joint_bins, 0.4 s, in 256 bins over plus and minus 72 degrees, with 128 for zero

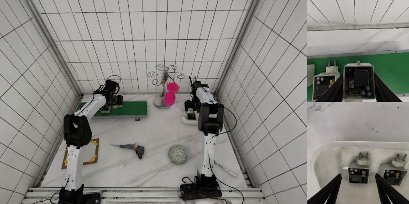R joints -10 134 117 -67 -1 -1, 473 -380 60, 10 0 -99, -15 -99 -1, 76. L joints -17 137 124 -45 -4 -10, 574 142 109, 54 -9 -84, -12 -99 3, 59. Camera -135 -68 860, 67 -4 -74, -9 -100 -2

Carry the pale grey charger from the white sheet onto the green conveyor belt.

128 128 128 128 128 128 208 128 130 129 127 128 128 123
